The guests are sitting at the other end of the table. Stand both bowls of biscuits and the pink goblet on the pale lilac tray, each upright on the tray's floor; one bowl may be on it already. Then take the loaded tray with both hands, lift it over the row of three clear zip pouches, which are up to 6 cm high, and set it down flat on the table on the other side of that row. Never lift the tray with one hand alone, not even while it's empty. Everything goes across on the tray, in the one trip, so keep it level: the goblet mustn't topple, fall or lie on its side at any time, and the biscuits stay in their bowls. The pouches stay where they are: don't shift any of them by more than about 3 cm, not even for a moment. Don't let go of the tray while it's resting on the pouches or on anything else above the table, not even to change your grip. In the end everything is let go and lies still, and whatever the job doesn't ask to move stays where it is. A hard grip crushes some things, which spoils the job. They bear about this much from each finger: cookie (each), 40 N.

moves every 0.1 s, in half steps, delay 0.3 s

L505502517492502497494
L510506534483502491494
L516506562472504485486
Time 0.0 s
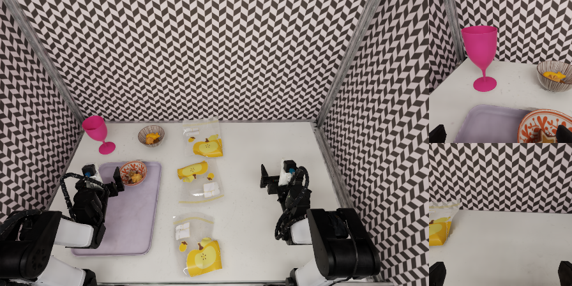C551 R552681370493507599600501507095 L398686367481511598598499519095

L519506574465506478489
L527520580456508474485
L530536574446510472490
L533552569440510471485
L531564564436510471490
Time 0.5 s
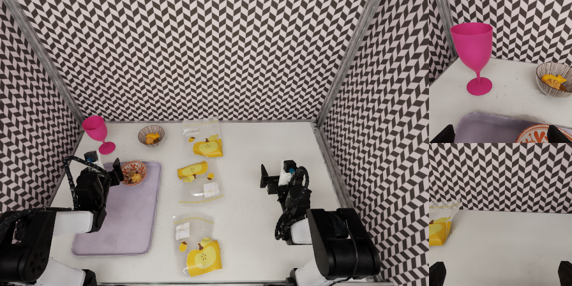C551 R552681370493507599600501507095 L398683378483521596598495519078

L530568560436508471485
L530562558438508471489
L531556556440508471484
L531550552442508472490
L522544526453506478495
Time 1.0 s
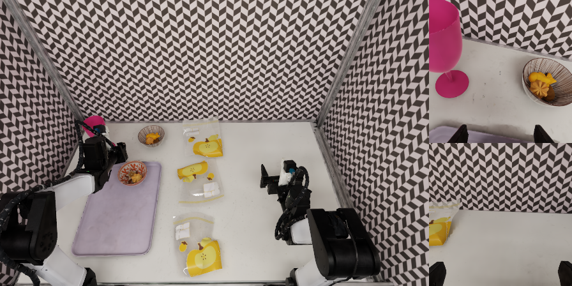C551 R552681370493507599600501507095 L404685396493548587598485516054

L517542517457504480490
L512540512459502481490
L512532524465502482494
L509528518468502484500
L509528508472502487492
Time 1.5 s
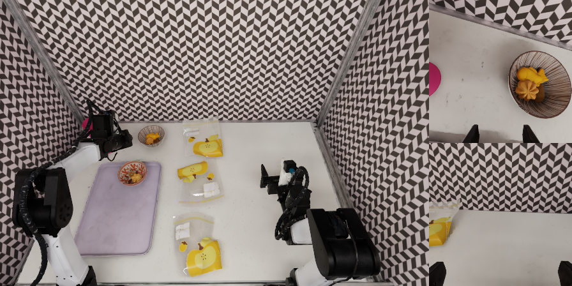C551 R552681370493507599600501507095 L409689408505569572596477516035

L507526505475502490492
L505522505477500490500
L503520505479500490500
L503518507481500491500
L501518506483500491500
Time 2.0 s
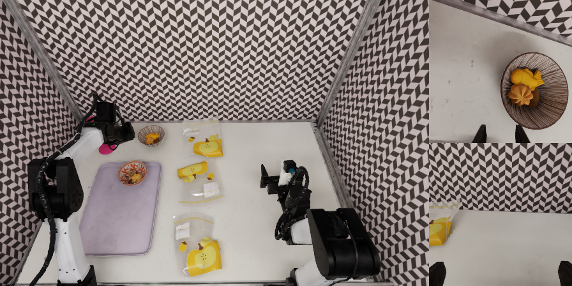C551 R552681370493507599600501507095 L411691414511578562595473518025

L501520504485500491500
L500520498487498494500
L499518494489498494500
L499514494492498497500
L498510498494498497500
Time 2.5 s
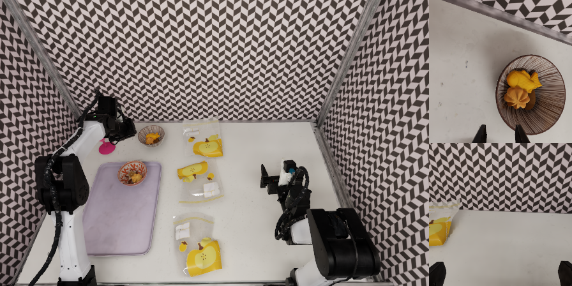C551 R552681370493507599600501507095 L412692417514581557594471519025

L498510500
L498508502
L498506500
L498504500
hold
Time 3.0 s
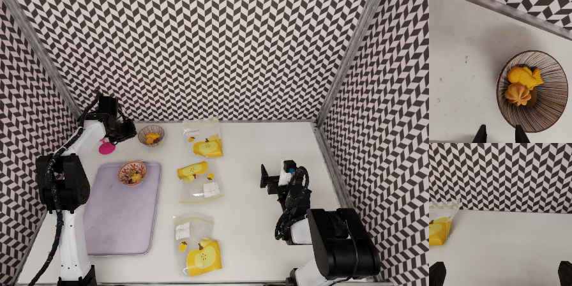C551 R552681370493507599600501507095 L412693416515583554593470520025

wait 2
L499502506
L500506510
L500508514
L500510510
L499510508
L500510510
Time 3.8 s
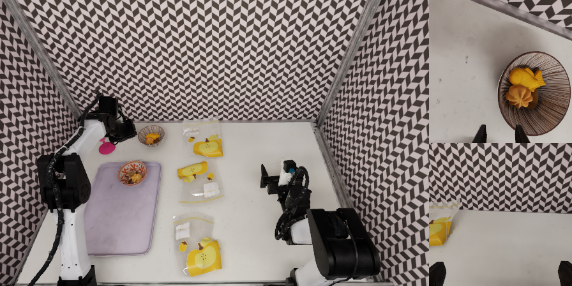C551 R552681370493507599600501507095 L412694417515583554593470521025

L500508514
L500510514
L500512512
L500514512
L499510508
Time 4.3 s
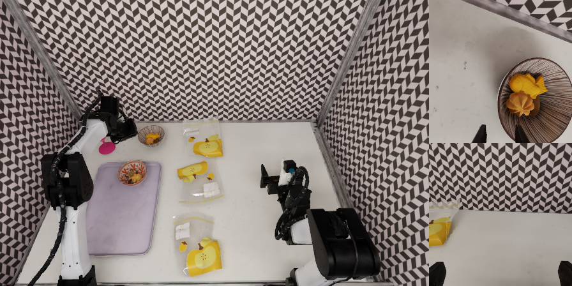C551 R552681370493507599600501507095 L412696420515583554593470521025

L498510510
L498508510
L500510514
L500514512
L500516510
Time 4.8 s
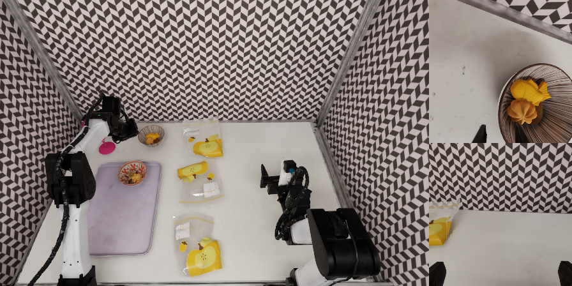C551 R552681370493507599600501507095 L412698422515583554593470521025

L500518510
L503518507
L503518505
L505518505
L507520505
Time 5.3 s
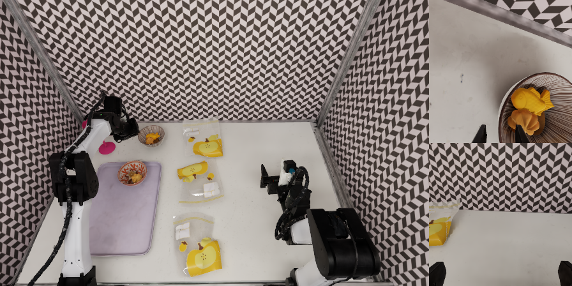C551 R552681370493507599600501507095 L412700425515583553593470521025

L509522506
L509522506
L510520504
L510526502
L510530502
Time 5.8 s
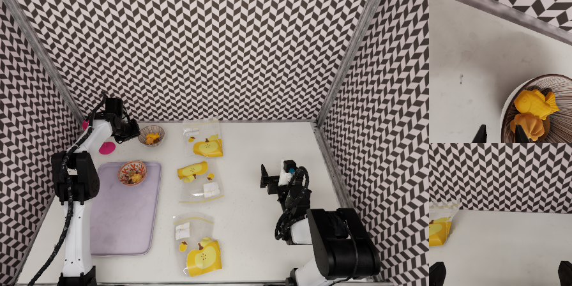C551 R552681370493507599600501507095 L412702425515584553593470522025

L512534500
L508530499
L508522499
L508516499
L508512499
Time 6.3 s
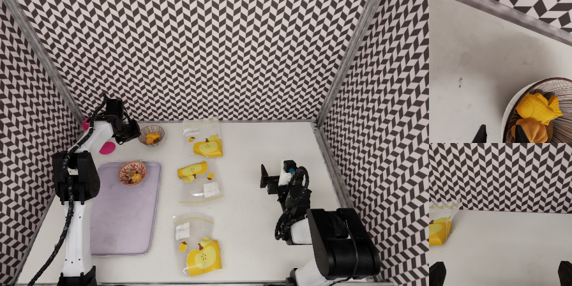C551 R552681370493507599600501507095 L412705426515583554593469522025

L508514499
L506514499
L506512499
L506506499
L504504501
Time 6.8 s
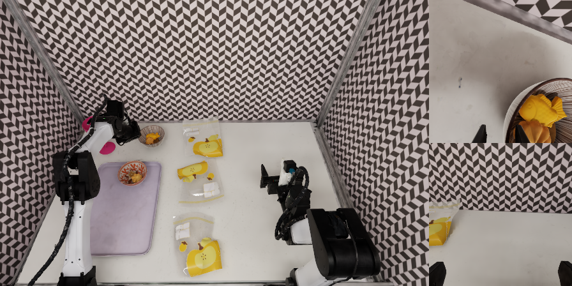C551 R552681370493507599600501507095 L412706426515583554593469522025

hold
hold
hold
hold
hold
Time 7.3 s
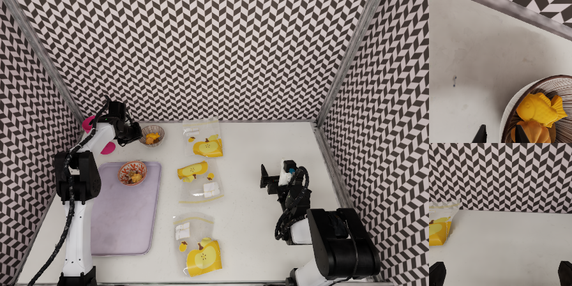C551 R552681370493507599600501507095 L413707426516583553593469521025

L498500500500500500494
L498498500500500500494
L498498500500500500488
L498498500500500500489
L498498500500500500491
L498498500500500500494
L500498500500500500495
L498500498500500500495
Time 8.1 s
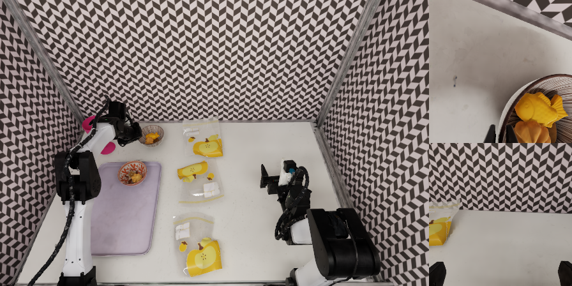C551 R552681370493507599600501507095 L413707426515583553593469521008

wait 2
L500484498498500500504
L500468498
L500434490
L500400488
L500368486506502499500
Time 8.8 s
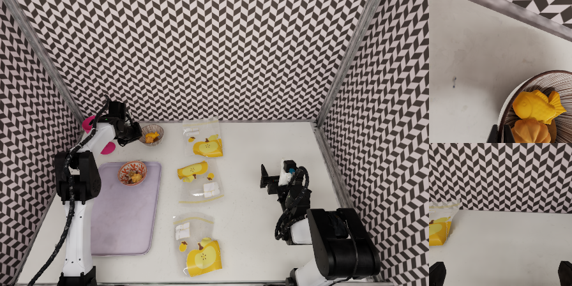C551 R552681370493507599600501507095 L413707426515583553593469521005

L501340484511502498500
L501336480513502498500
L505360485514502498500
L503362482515502497500
L504384489515502497500
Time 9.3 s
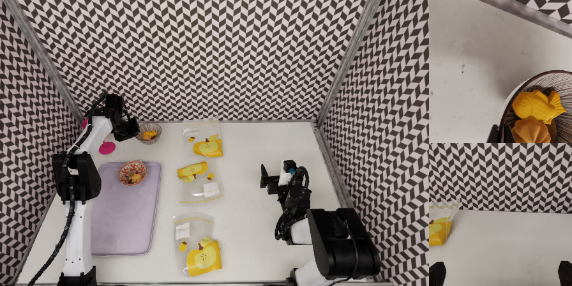C551 R552681370493507599600501507095 L412698422514587548593472524005

L505398495517502497500
L504414499517502497500
L504424499515502497500
L504422503517502497500
L505420505519502497500
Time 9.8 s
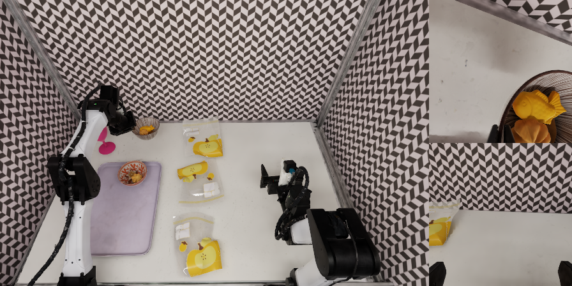C551 R552681370493507599600501507095 L412688420514587547593472524005

L505422507519502497500
L505430507517502497500
L505454507513502498500
L503488505
L502516502
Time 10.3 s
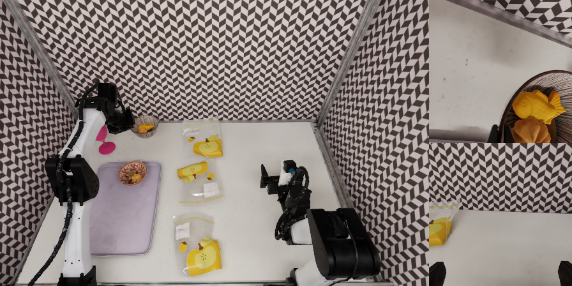C551 R552681370493507599600501507095 L412683419514585550593472523005

L501524504
L501524504
L499524504
L499524504
L499524504
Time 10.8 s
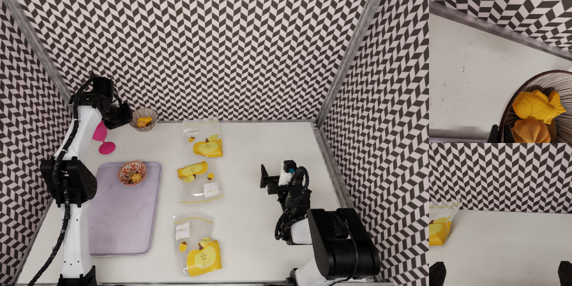C551 R552681370493507599600501507095 L413676420515582555593469521005

L500524502
L500524502
L500520500
L500512500
hold
L500494498
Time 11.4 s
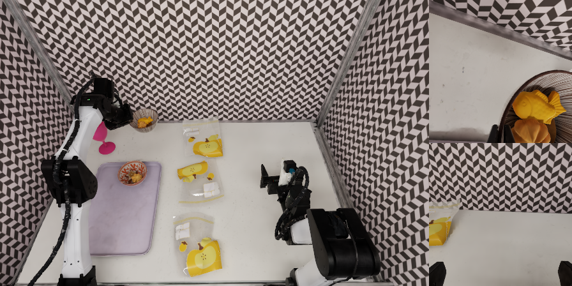C551 R552681370493507599600501507095 L413678420515583554593470521005

L500494498
L500494498
L500494498
L497498471500504500500
L494502444
L488492417502508500500
L486448420514510498500
L485418436527510499500
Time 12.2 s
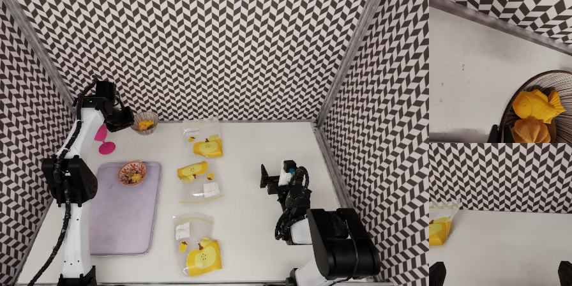C551 R552681370493507599600501507095 L413684418515585550593471522005

L486422439527512499500
L489446433521512498500
L491470425514514498500
L494478450510510500500
L494476450510510500500
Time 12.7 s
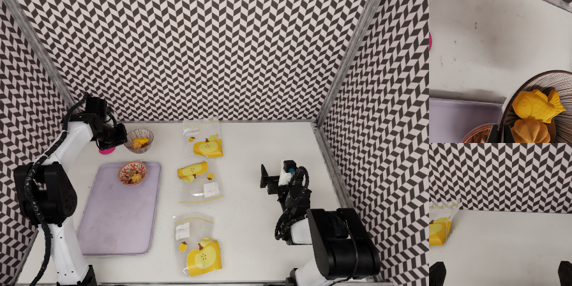C551 R552681370493507599600501507095 L410684399518586548594471518005

L496474444513510498500
L491478421511512498500
L494474442511510498500
L495472446513510498500
L496480440511512498500
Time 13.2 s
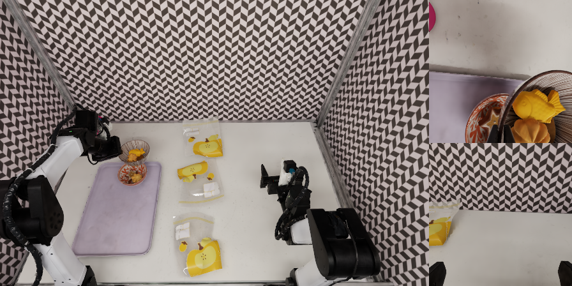C551 R552681370493507599600501507095 L408686385521586547595470512005

L494490418506512499500
L496484440506510499500
L498484441506510499500
L500490433507512497500
L495498412503512496500
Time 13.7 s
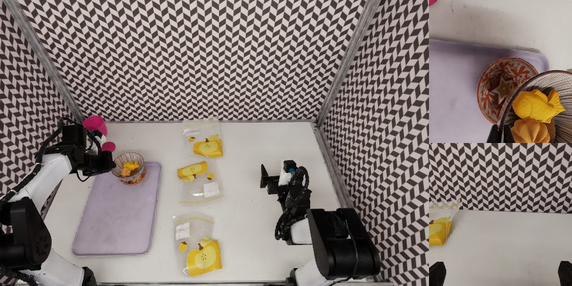C551 R552681370493507599600501507095 L405686371523585548595470507005

L497494435503510496500
L501492435503512496500
L503498427501514496500
L500506405499514496500
L505500426499512496500
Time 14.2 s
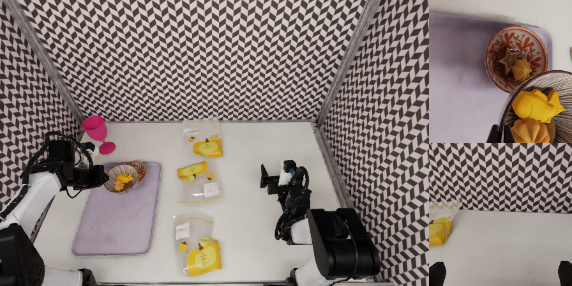C551 R552681370493507599600501507095 L403686359525583549595470503005

L509500426499514496500
L508504422499514494500
L503512403497514493500
L510508422495512493500
L514506421495516493500
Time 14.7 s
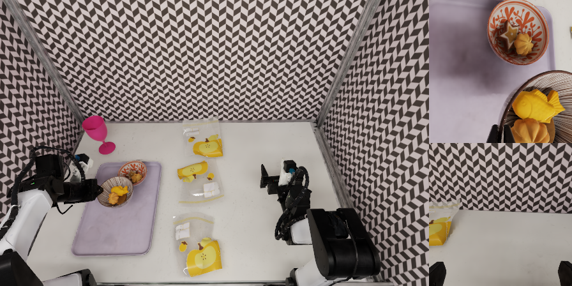C551 R552681370493507599600501507095 L401687346526583550596471497005

L514508417495518493500
L512512407495516491500
L518522420495514491500
L525530439494514489500
L529550460494512489500
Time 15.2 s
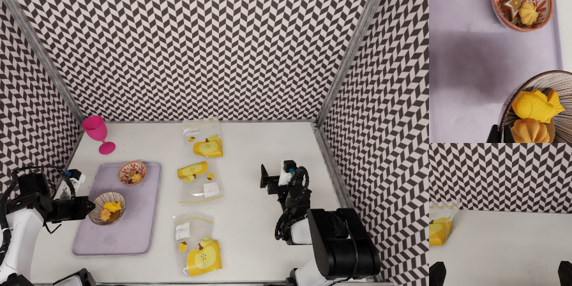C551 R552681370493507599600501507095 L397688332527583549596473494005

L526554476496510489500
L520552487498506489500
L515538497501504492500
L512530502503504492500
L512524500503502492500
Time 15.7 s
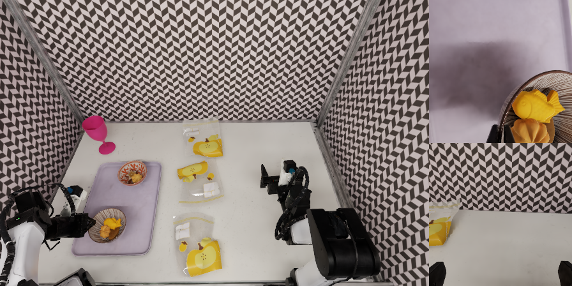C551 R552681370493507599600501507095 L398697323530584545595472490005

L514522498502502490500
L515518497500502490500
L515516497500502490500
L515516495500502490500
L517518493498502489500
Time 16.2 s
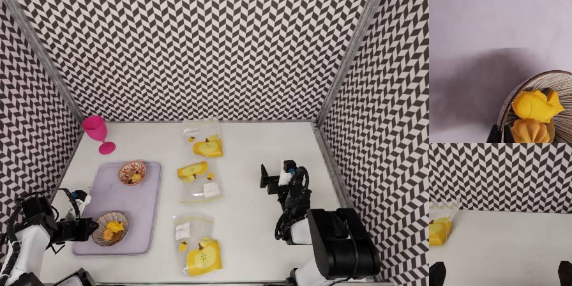C551 R552681370493507599600501507095 L398704324529584546595473489005

L517514493498502489500
L516510491496502489500
L514510488495500491500
L515510486493500491500
L513510486493500493500
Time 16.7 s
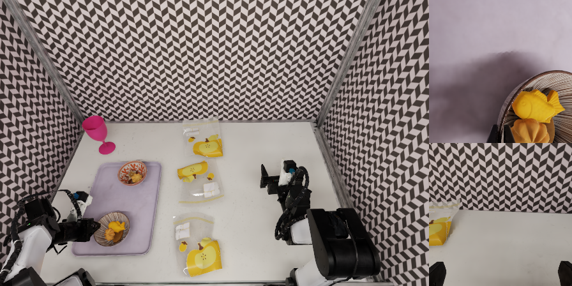C551 R552681370493507599600501507095 L398706325531583547595472488005

L513510484493500493500
L513510484493500493500
L511508486493500495500
L508508487493500495500
L506506489492500497500
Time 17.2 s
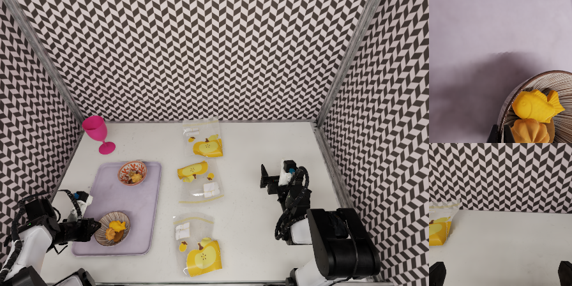C551 R552681370493507599600501507095 L399706325532582548595471487005

L504506490494500497500
L504504490
L501504492
L501504492
L501504494
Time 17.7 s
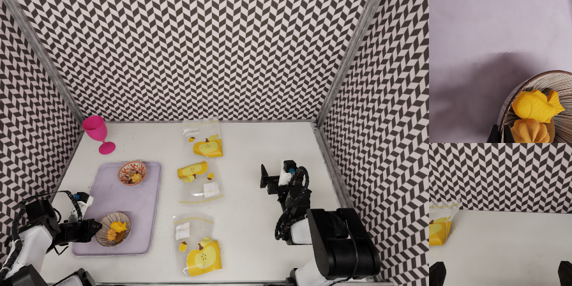C551 R552681370493507599600501507095 L400707324534581548594469487005

L499502496
L499502496
L499502496
L499502496
L498502498
hold
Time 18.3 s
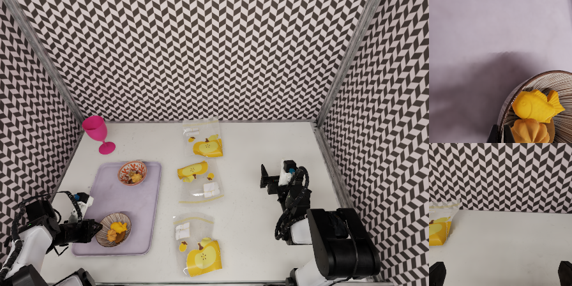C551 R552681370493507599600501507095 L400707324534581547594468488005

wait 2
L500502498498500502520
L500500500498500502520
L499498504502500502513
L495490515508500501500
L495490519510500502500
L497490520510500502500
L497490518510500502500
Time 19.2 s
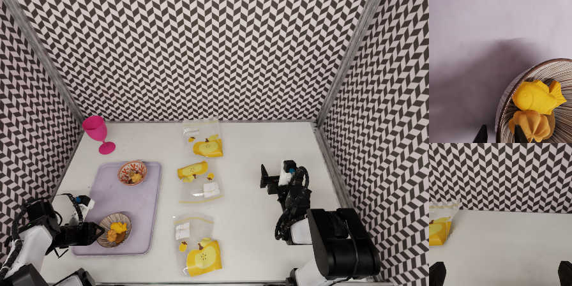C551 R552681370493507599600501507095 L400708321534584542594467490023

L498490514508500501500
L500492510
L503492507
L503494505
L504496503
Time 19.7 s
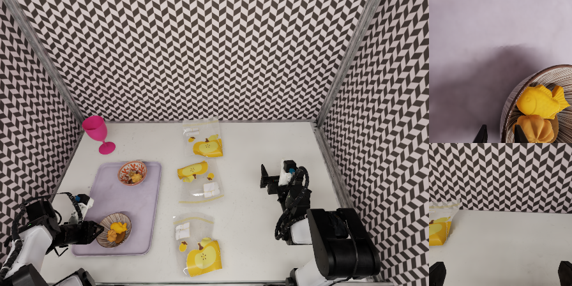C551 R552681370493507599600501507095 L399708322533583544594469489023

hold
hold
hold
hold
L490472500
